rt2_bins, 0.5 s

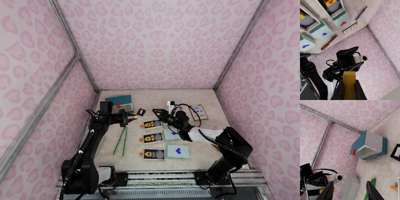R 349 28 213, 60 80 -6, 28 -28 -92, 48. L 297 156 233, 32 -86 -40, 85 7 53, 16. Camera -112 66 893, 64 0 -77, -1 -100 0

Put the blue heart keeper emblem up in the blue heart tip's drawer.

0 104 153 136 135 107 146 120 128 128 129 128 129 128 255
